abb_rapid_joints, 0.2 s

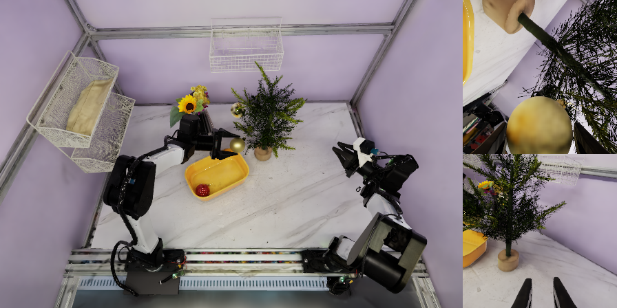R joints -35 70 28 36 -75 -16, 317 -321 234, 76 65 -4, 64 -75 18, 19. L joints -19 107 65 11 63 -101, 372 22 176, 8 -97 -25, 64 -14 76, 60. Camera -128 16 908, 53 2 -85, 0 -100 -3
T_ROB_R: MoveAbsJ [-35.5,69.9,28.0,36.4,-74.7,-16.0], vmax, fine, tool0;
T_ROB_R: g_MoveTo 19.2;
T_ROB_L: MoveAbsJ [-18.7,106.5,64.6,10.5,62.6,-100.6], vmax, fine, tool0;
T_ROB_L: g_MoveTo 60.4;

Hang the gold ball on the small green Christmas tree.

T_ROB_R: g_MoveTo 19.7;
T_ROB_L: MoveAbsJ [-18.4,106.1,64.8,9.5,62.8,-100.3], vmax, fine, tool0;
T_ROB_L: g_MoveTo 71.4;
